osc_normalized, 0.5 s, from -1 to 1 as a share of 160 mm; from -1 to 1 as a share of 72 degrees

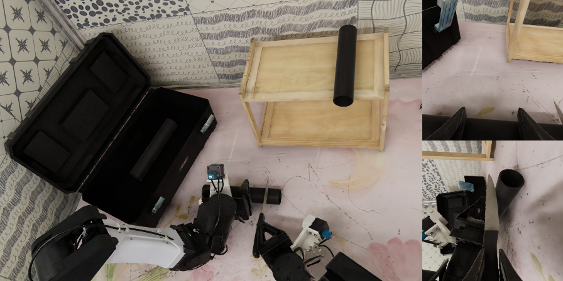R 271 -16 67, 76 60 -25, -19 -16 -97, 18. L 382 74 51, 91 1 -42, 4 -100 6, 61. Camera 0 -205 866, 50 36 -79, 19 -93 -30

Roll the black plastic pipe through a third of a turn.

[0.034, 0.002, 0.086, 0.021, -0.018, 0.003, 1.00, 0.139, 0.009, -0.118, 0.016, 0.033, -0.015, -0.30]
